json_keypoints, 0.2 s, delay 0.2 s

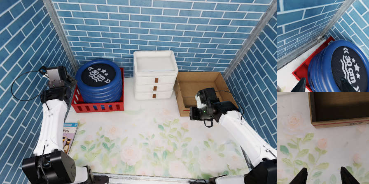R 336 -240 180, 40 0 -92, 0 -100 0, 49. L 405 453 321, 74 38 -55, 64 -62 44, 49. Camera -76 72 885, 62 1 -79, 5 -100 3
{"right": {"points": [287.8, -240.3, 290.5, 335.7, -205.7, 180.5, 335.5, -274.9, 180.4]}, "left": {"points": [315.3, 407.5, 386.7, 426.9, 431.4, 336.1, 382.5, 474.5, 305.5]}}

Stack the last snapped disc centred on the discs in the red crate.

{"right": {"points": [287.9, -240.3, 290.6, 335.9, -205.3, 180.6, 335.7, -275.4, 180.6]}, "left": {"points": [278.3, 405.9, 371.5, 385.2, 424.5, 309.4, 338.8, 469.5, 282.6]}}
